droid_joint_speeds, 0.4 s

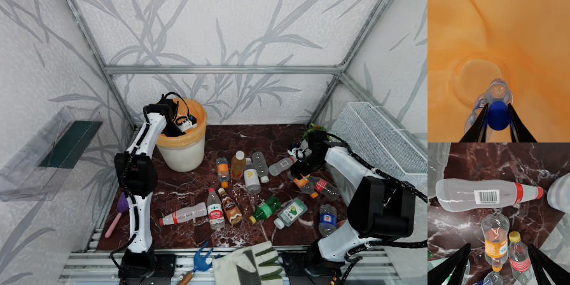R joints -7 99 72 -49 2 -36, 360 -356 97, 24 -5 -97, 46 -87 17, 88. L joints -6 130 131 -78 18 40, 475 199 159, 16 -32 -93, -75 -65 10, 29. Camera -49 59 795, 64 0 -77, -1 -100 0

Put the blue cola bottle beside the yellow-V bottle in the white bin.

[0.00, -0.01, -0.01, 0.01, -0.01, 0.00, 0.03, 0.00, 0.00, 0.01, -0.01, -0.01, 0.00, 1.00]
